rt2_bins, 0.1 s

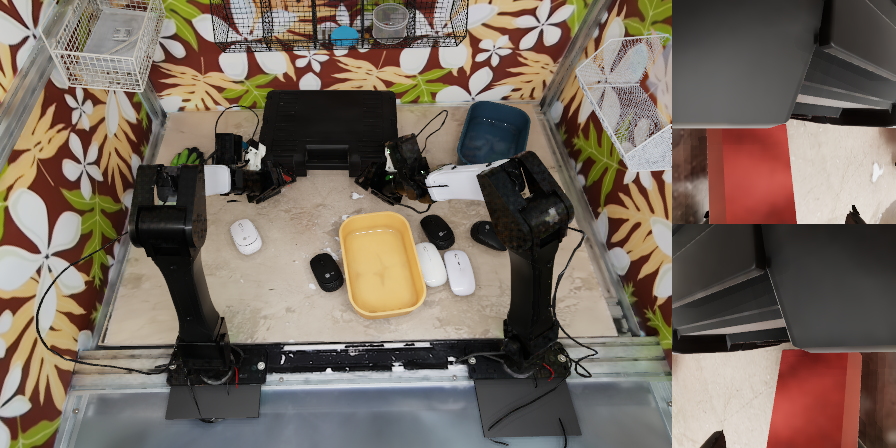R 429 -24 37, 48 54 -69, -11 -75 -66, 56. L 439 185 38, 41 -62 -67, 3 -73 68, 56. Camera -186 44 869, 52 1 -86, -2 -100 -2

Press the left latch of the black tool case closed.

0 129 128 129 128 128 128 109 130 128 129 128 128 128 108
